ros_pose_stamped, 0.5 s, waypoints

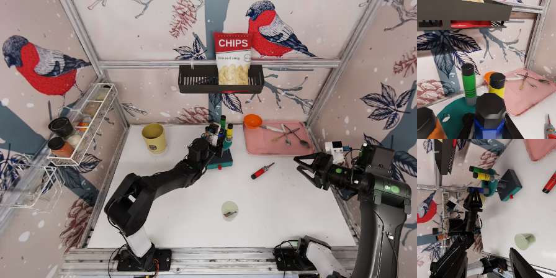R 210 -237 358, 63 65 -43, -13 -46 -88, 46. L 431 4 249, 86 -50 -10, -51 -86 0, 26. Camera -131 57 885, 65 0 -76, 0 -100 0
right_pose: {position: {x: 0.2100, y: -0.2367, z: 0.3577}, orientation: {x: -0.814, y: 0.227, z: -0.255, w: 0.469}}
right_gripper: {position: 0.0459}
left_pose: {position: {x: 0.4310, y: 0.0043, z: 0.2490}, orientation: {x: 0.717, y: -0.194, z: 0.647, w: 0.176}}
left_gripper: {position: 0.0258}

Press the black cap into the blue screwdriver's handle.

right_pose: {position: {x: 0.2100, y: -0.2367, z: 0.3578}, orientation: {x: -0.814, y: 0.227, z: -0.256, w: 0.469}}
right_gripper: {position: 0.0458}
left_pose: {position: {x: 0.4307, y: 0.0038, z: 0.2317}, orientation: {x: 0.717, y: -0.195, z: 0.646, w: 0.176}}
left_gripper: {position: 0.0000}
